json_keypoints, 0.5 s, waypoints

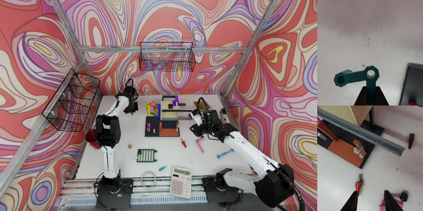R 289 -171 170, 51 34 -79, 47 -88 -8, 35. L 473 247 111, 31 3 -95, 13 -99 1, 11. Camera -123 65 890, 64 -2 -77, -2 -100 1
{"right": {"points": [227.2, -212.2, 264.3, 276.1, -146.8, 172.2, 301.9, -195.3, 167.8]}, "left": {"points": [436.2, 242.7, 224.8, 475.5, 231.3, 110.8, 471.2, 262.4, 110.6]}}

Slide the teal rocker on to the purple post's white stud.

{"right": {"points": [227.6, -159.8, 251.8, 272.1, -74.6, 174.6, 311.0, -115.0, 172.9]}, "left": {"points": [382.4, 262.7, 277.7, 415.1, 246.3, 163.0, 407.3, 264.4, 159.9]}}
